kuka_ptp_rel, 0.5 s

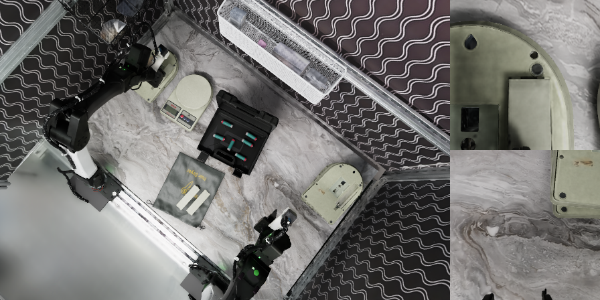R joints -3 68 46 -23 -2 -2, 344 -315 152, 71 0 -71, 1 -100 0, 30. L joints 11 117 83 -25 6 10, 492 385 61, 52 1 -86, 1 -100 -1, 0. Camera 309 -103 1096, 10 8 -99, 64 -77 0

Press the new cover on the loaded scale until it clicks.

R: GRIP(28.9)
L: PTP_REL {A1 0.11, A2 -0.13, A3 -0.17, A4 0.16, A5 0.23, A6 0.04}
